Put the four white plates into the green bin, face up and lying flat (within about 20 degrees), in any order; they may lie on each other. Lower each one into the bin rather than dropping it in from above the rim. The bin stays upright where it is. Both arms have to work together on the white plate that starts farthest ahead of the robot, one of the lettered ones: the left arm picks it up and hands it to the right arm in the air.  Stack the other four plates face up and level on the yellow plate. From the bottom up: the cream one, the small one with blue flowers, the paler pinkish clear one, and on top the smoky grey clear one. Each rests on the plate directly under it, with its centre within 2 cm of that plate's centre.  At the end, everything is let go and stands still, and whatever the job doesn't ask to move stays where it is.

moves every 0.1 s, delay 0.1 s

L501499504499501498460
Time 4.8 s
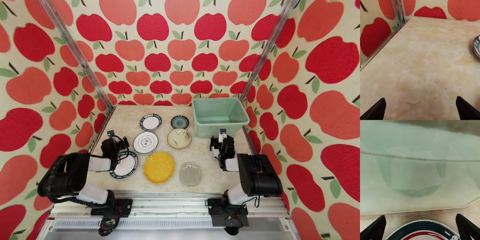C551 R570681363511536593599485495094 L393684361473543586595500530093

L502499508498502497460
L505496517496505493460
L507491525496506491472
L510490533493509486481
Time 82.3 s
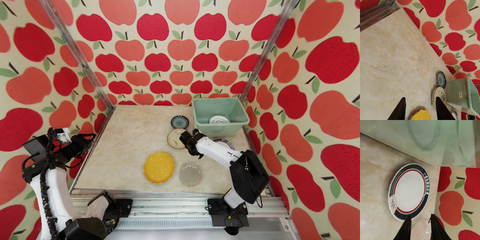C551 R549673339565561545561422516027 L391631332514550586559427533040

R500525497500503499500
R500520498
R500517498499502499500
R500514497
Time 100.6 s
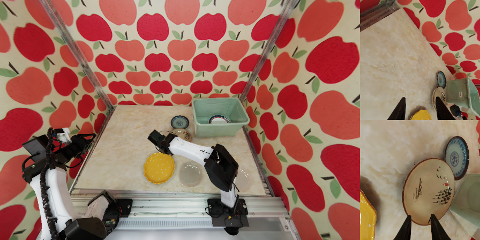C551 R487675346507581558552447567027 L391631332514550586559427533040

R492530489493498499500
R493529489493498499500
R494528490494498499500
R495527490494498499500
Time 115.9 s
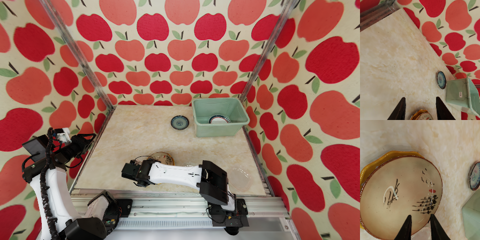C551 R469672314499583556527446580026 L391631332514550586559427533040

R511498545507497495500
R512498546507497495500
R512497546507497495500
R512498546507497496500
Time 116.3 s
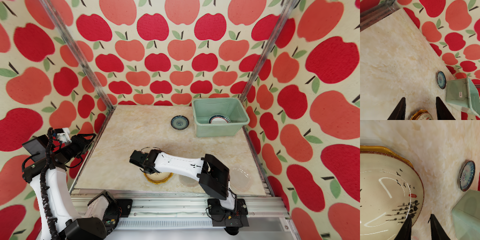C551 R474673328503580559525442577026 L391631332514550586559427533040

R512499546507497496500
R512501545507497495500
R512502546508497495500
R512504546508497495500
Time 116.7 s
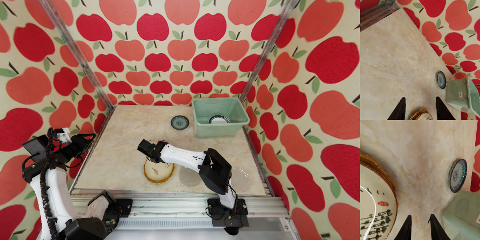C551 R480674343506577564523437574026 L391631332514550586559427533040

R513509545507497494500
R512511546507497494500
R512514546506498494500
R513519546506498493500
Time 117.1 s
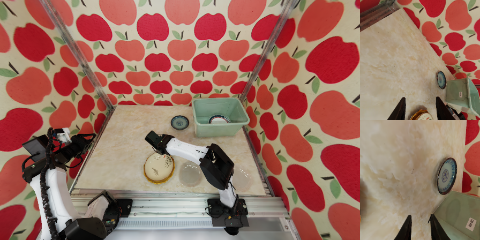C551 R485673354507573567522433571026 L391631332514550586559427533040

R514523545505498492500
R514523544505498492500
R512521542505498493500
R508517533505497494500
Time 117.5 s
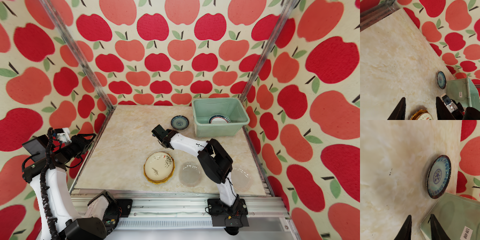C551 R491678367511571570519429568026 L391631332514550586559427533040

R506515528504497495500
R505514525504498495500
R505515523503498496500
R504516519502499496500
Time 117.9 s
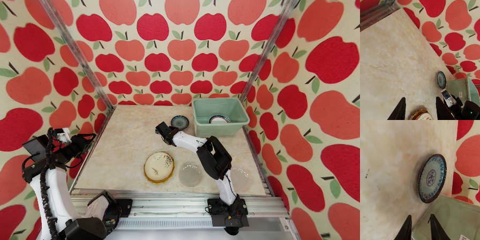C551 R494679373512568572516427566026 L391631332514550586559427533040

R503514517502499497500
R502514515502499497500
R502514515502499497500
R503515516502499497500
